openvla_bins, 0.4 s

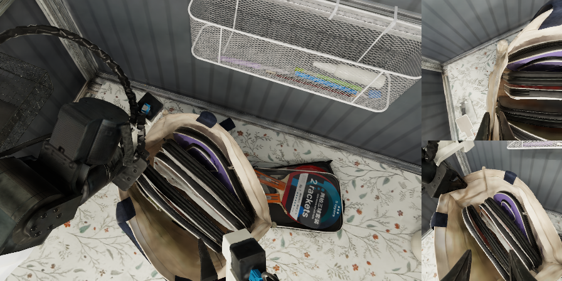R 9 155 405, -33 -64 69, 94 -18 29, 42. L -140 3 497, 15 -26 95, 76 64 6, 8. Camera 779, 3 -40 -92

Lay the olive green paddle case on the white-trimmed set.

111 127 122 129 134 105 118 131 132 125 129 130 132 0
